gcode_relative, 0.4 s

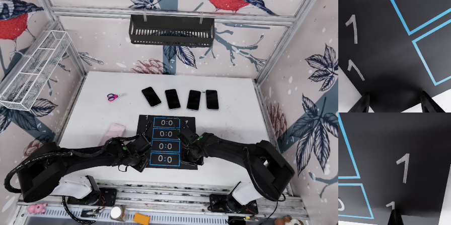R 174 -107 18, 2 16 -99, -10 -98 -16, 0. L 164 125 16, 22 -12 -97, -47 -88 0, 64. Camera -113 -13 872, 55 1 -83, 5 -100 2

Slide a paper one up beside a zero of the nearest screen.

T1 G91 G1 X0.8 Y6.6 Z-9.0 A-0.1 B0.2 C1.0 S0.0
T2 G91 G1 X-1.2 Y1.4 Z-1.6 A0.4 B0.4 C0.0 S63.5
